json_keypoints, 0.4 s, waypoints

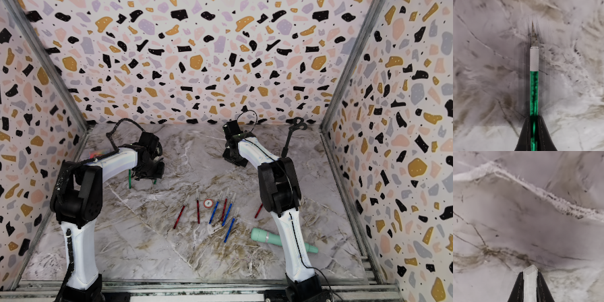R 527 -136 26, 39 1 -92, -41 -89 -18, 11. L 458 193 18, 31 -4 -95, -12 -99 0, 7. Camera -136 -75 877, 64 -2 -76, -2 -100 1
{"right": {"points": [480.6, -137.7, 136.2, 533.5, -122.5, 28.4, 520.6, -150.5, 22.7]}, "left": {"points": [420.3, 198.0, 132.1, 456.5, 179.7, 18.4, 459.8, 206.1, 18.3]}}

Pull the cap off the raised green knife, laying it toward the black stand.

{"right": {"points": [478.6, -139.6, 129.4, 526.4, -131.7, 19.1, 517.9, -149.6, 16.0]}, "left": {"points": [420.5, 200.5, 131.0, 457.1, 186.2, 17.2, 459.4, 206.1, 17.2]}}
